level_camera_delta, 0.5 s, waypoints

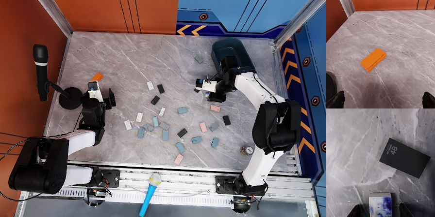R 231 802 330, -25 97 7, 23 -1 97, 49. L -297 744 323, -19 39 90, 98 12 16, 94. Camera 818, 0 95 31, 100 0 0

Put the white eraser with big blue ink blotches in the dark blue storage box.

R501503499499499500467 L500500500
